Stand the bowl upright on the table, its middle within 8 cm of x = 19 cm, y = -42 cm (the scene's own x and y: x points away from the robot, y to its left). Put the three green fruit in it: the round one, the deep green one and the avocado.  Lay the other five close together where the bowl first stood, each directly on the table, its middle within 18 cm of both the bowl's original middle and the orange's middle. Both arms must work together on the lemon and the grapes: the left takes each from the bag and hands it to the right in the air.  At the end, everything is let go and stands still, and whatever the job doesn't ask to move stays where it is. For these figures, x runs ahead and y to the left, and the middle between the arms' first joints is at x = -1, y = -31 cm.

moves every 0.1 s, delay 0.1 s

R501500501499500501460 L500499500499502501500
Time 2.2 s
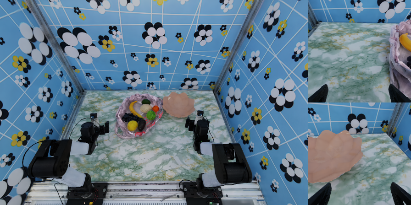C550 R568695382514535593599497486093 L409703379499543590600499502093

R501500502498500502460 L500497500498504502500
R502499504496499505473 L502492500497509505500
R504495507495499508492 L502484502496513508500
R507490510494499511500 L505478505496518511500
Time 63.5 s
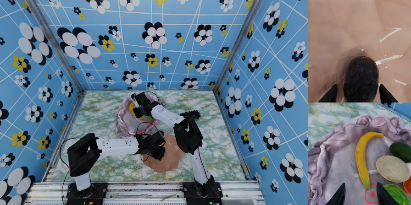C550 R470695396461577550579501562048 L506712329536592517584476451064

hold
L497494499
L495488498
L489475496
L484461494
L486458495
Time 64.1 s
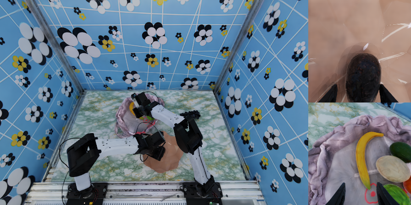C550 R470695396461577550579501562048 L503710328534593516584477451064

L481457496
L475461498500500500500
L477469499
R498506503 L471473502500498502500
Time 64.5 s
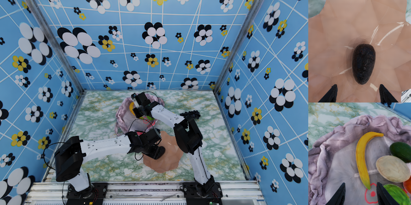C550 R470695396461577550579501562048 L497699328535592517584477452064

R495511506 L467477503500496503500
R490521513 L459481506501495504500
R486526520 L454485508501495504500
R482526525 L450492507501495505500
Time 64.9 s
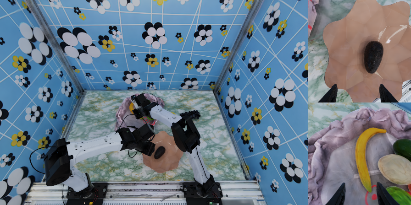C550 R469703398462579548579500562048 L488693330532593520587479456064

R481525527503500502500 L450496507500495506500
R481521527504500502500 L452496507501496506500
R481519527504500503500 L453495507501496506500
R484515525503500502500 L452494506501496505500
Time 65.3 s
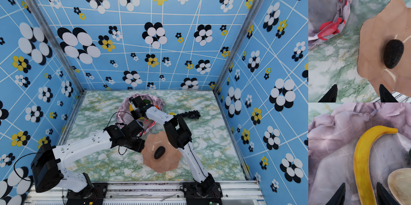C550 R463715405463580547579500562048 L473692334526594522591483463064

R486512523503500502500 L452495506501496505500
R491504515 L452495506501496506500
R497499507 L453496505500497506500
R500495503 L454496505500497506500
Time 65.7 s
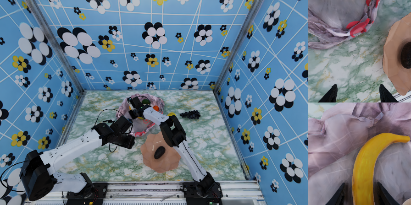C550 R459719409461578549579500562048 L459691338521594525594487469064

R500494503 L453497504500497506500
R500494503 L454497503500498506500
R500494503 L455497503500498506500
R500494503 L455496503500498506500
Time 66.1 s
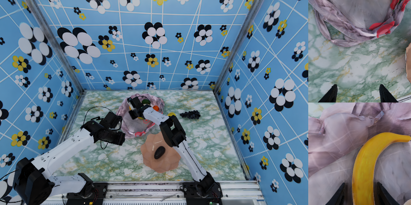C550 R459719409461578549579500562048 L445689342515595527597492476064

R500495502 L455497503500498506500
R500497501501500500460 L456497503500498505500
R500498500500500500460 L457497503499498505500
R500498500500500500473 L463497501499499504500
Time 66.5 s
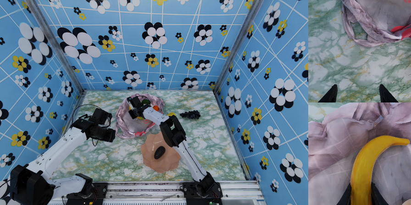C550 R459718410461578549578500562021 L430688345508595529599497483064

R501498500500500500479 L469496500499500504500
R500498500500500500479 L483496499500502502500
R500499500500500500479 L494495498500503501500
R500494500 L500495497501503500500
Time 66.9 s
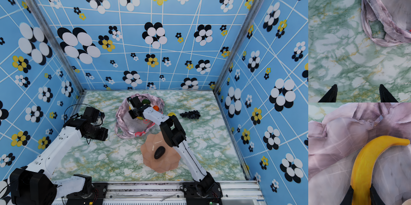C550 R459718410461578549578500562021 L422689346504596528599501485064

R500489500 L501495498
R501475499 L501495498
R502463497 L501495498
R505455493 L501495498
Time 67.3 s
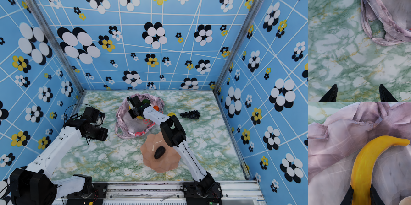C550 R459716410462579548578500562021 L422688346504596528599501483064

R507451491 L501496499
R507449491502500502490 L501497499
R506456492502500502490 L501498500
R507468491 L501498501
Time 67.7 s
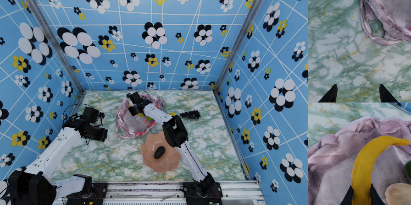C550 R460704408461577550578500562021 L422688345504596528599501483064

R507480491 L501498502
R507485491 L501499502
R506485491 L500499501
R506482492
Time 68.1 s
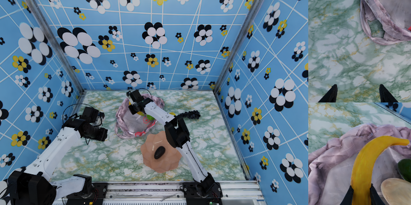C550 R461701407462578549578500562021 L422687345504596528599501483064

R506479492
R505477493
R505480494
R504484495
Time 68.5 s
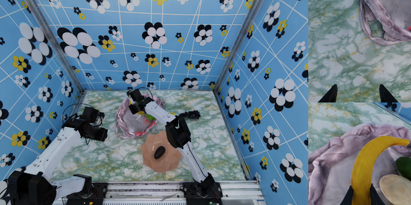C550 R462698406461578549578500562021 L422687345504596528599501483064

R503488496
R503489496
R503489496
R502489497
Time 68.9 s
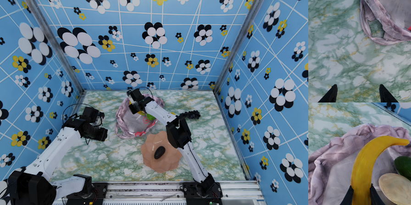C550 R463697405462579548578500562021 L422687345504596528599501483064

R500491498
R500496499
hold
R500504500
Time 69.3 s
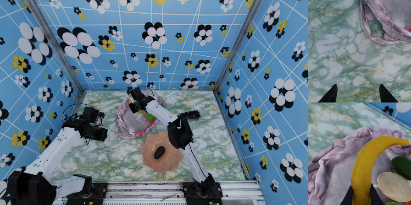C550 R463694405461578549579500562021 L422687345504596528599501483064

R499502501
hold
hold
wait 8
R500503500
